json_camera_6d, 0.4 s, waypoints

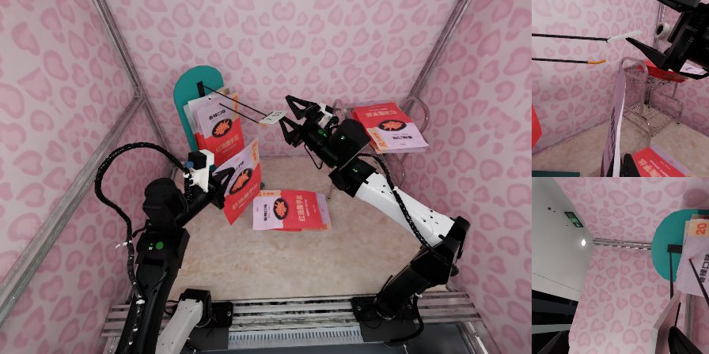R 55 -181 596, -67 -72 19, -23 45 86, 69. L -94 -14 583, 63 -60 49, 77 43 -47, 4. Camera 870, 0 -66 -75
{"right": {"position": [0.055, -0.181, 0.596], "rotation": [0.707, -0.534, 0.464, -0.231, 0.446, 0.865], "gripper": 0.069}, "left": {"position": [-0.094, -0.014, 0.583], "rotation": [-0.066, -0.677, -0.733, 0.772, 0.431, -0.467], "gripper": 0.004}}

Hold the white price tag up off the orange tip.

{"right": {"position": [0.055, -0.182, 0.592], "rotation": [0.707, -0.533, 0.465, -0.242, 0.435, 0.867], "gripper": 0.068}, "left": {"position": [-0.094, -0.015, 0.582], "rotation": [-0.066, -0.678, -0.732, 0.772, 0.430, -0.468], "gripper": 0.001}}
